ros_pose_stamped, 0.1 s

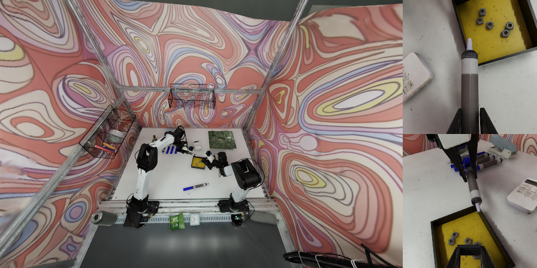R 315 -104 74, 45 81 -38, 85 -52 -9, 24. L 399 33 68, -5 -49 -87, -89 41 -18, 18. Camera -135 -55 921, 66 -3 -75, -2 -100 3
right_pose: {position: {x: 0.3152, y: -0.1037, z: 0.0735}, orientation: {x: -0.737, y: -0.385, z: -0.466, w: 0.303}}
right_gripper: {position: 0.0237}
left_pose: {position: {x: 0.3993, y: 0.0335, z: 0.0679}, orientation: {x: 0.503, y: -0.827, z: 0.201, w: 0.151}}
left_gripper: {position: 0.0185}

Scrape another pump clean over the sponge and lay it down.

right_pose: {position: {x: 0.3151, y: -0.1039, z: 0.0732}, orientation: {x: -0.737, y: -0.386, z: -0.466, w: 0.302}}
right_gripper: {position: 0.0000}
left_pose: {position: {x: 0.3992, y: 0.0335, z: 0.0712}, orientation: {x: 0.502, y: -0.827, z: 0.205, w: 0.150}}
left_gripper: {position: 0.0000}
